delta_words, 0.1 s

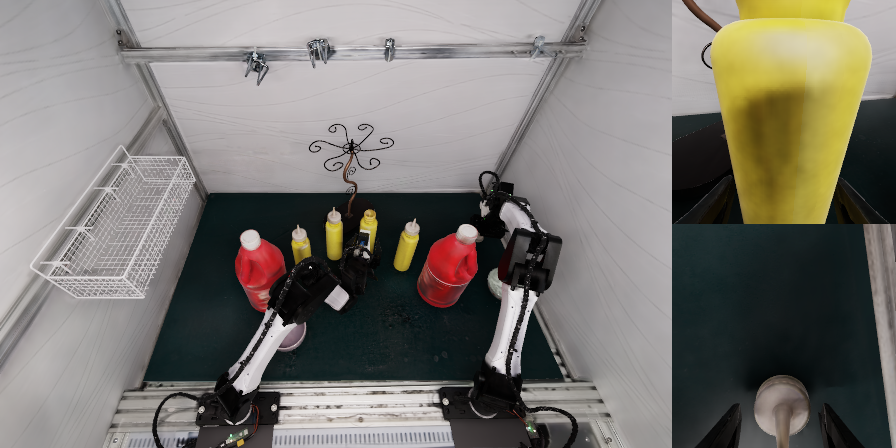R 517 852 672, 7 95 32, 98 -1 -20, 57. L 99 800 605, 25 0 97, 97 -1 -25, 71. Camera 880, 0 76 64, 100 0 0

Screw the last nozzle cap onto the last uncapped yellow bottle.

R down 9 near 1 tipnear 1 close 1 L left 1 down 1 tipaway 0 open 1
